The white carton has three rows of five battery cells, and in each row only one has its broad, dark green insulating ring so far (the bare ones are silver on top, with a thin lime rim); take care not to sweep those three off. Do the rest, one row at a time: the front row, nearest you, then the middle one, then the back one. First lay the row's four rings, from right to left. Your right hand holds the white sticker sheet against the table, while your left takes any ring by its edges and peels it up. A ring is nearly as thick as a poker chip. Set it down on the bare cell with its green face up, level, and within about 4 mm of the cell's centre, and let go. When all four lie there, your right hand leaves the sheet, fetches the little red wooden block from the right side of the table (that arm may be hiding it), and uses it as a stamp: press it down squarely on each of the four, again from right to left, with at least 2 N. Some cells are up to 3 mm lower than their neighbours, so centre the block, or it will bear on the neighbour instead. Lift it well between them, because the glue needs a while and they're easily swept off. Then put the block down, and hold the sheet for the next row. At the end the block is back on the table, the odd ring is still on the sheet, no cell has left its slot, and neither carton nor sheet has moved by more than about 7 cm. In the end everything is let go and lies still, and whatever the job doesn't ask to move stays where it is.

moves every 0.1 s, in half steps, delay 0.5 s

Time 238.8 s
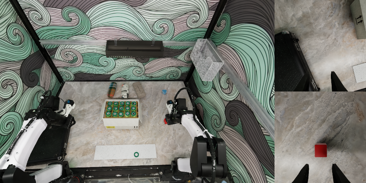C550 R561700356491590542597499524043 L409680338509593535597500476034

R500538536490500501500
R498544532484500501500
R497536526488500501500
R497530522490500501500
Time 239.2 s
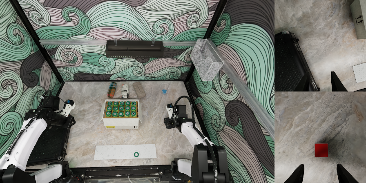C550 R561703354491585552597496523055 L409680338509593535597500476034

R497520516
R497516512498500500500
R498508508
R498504508
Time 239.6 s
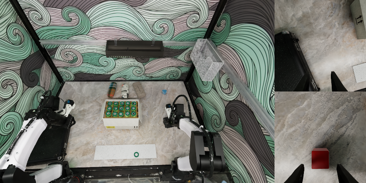C550 R561711358491589545597498524055 L409680338509593535597500476034

R498500508
R498498508
R498500508
R498500508
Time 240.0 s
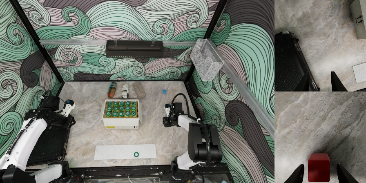C550 R561715359491591540597500524055 L409680338509593535597500476034

R498500506
R498500504
hold
hold
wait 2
